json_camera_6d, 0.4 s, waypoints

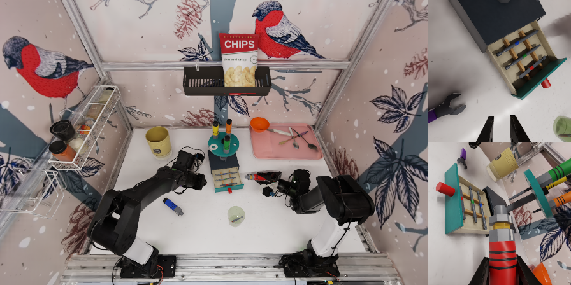R 206 160 911, -82 -27 50, 14 -95 -28, 26. L -52 181 895, 47 29 83, 85 10 -51, 16. Camera 885, 0 -65 -76
{"right": {"position": [0.206, 0.160, 0.911], "rotation": [-0.549, 0.165, -0.819, 0.139, -0.949, -0.284], "gripper": 0.026}, "left": {"position": [-0.052, 0.181, 0.895], "rotation": [0.237, -0.951, 0.201, 0.852, 0.104, -0.513], "gripper": 0.016}}

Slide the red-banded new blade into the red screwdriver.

{"right": {"position": [0.206, 0.159, 0.910], "rotation": [-0.549, 0.169, -0.818, 0.140, -0.947, -0.289], "gripper": 0.000}, "left": {"position": [-0.013, 0.176, 0.904], "rotation": [0.515, -0.854, -0.077, 0.619, 0.433, -0.656], "gripper": 0.016}}
